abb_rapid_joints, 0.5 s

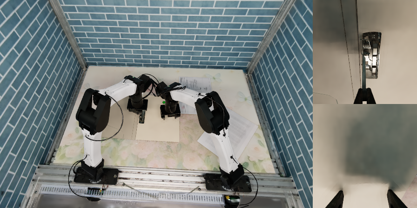R joints 39 131 100 -60 0 29, 338 -36 16, 0 -1 -100, 15 -99 1, 59. L joints -27 114 86 -62 0 -26, 331 135 66, 1 1 -100, -2 -100 -1, 7. Camera -181 3 906, 56 4 -82, 5 -100 -1
T_ROB_R: MoveAbsJ [38.5,130.6,99.9,-59.7,0.4,29.2], vmax, fine, tool0;
T_ROB_R: g_MoveTo 59.3;
T_ROB_L: MoveAbsJ [-26.9,114.1,85.7,-61.6,-0.4,-26.0], vmax, fine, tool0;
T_ROB_L: g_MoveTo 6.7;

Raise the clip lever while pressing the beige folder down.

T_ROB_R: MoveAbsJ [39.1,130.8,99.6,-60.0,0.4,28.7], vmax, fine, tool0;
T_ROB_R: g_MoveTo 60.2;
T_ROB_L: MoveAbsJ [-24.7,122.6,98.1,-74.4,3.9,-24.6], vmax, fine, tool0;
T_ROB_L: g_MoveTo 0.0;
